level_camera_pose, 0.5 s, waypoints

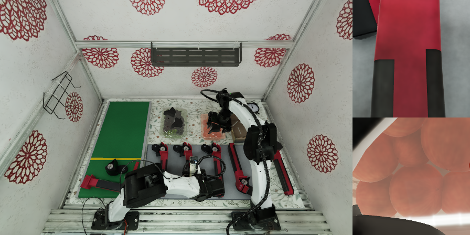R 214 796 567, -18 98 2, 95 17 -26, 80. L 75 857 349, -9 61 79, 99 0 11, 57. Camera 892, -1 77 63, 100 1 0
R554699392482598502595517474080 L519714337491561579599500511057

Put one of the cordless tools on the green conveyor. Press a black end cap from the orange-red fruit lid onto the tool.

R554699391482598501595517473020 L518714337490562578599501512000
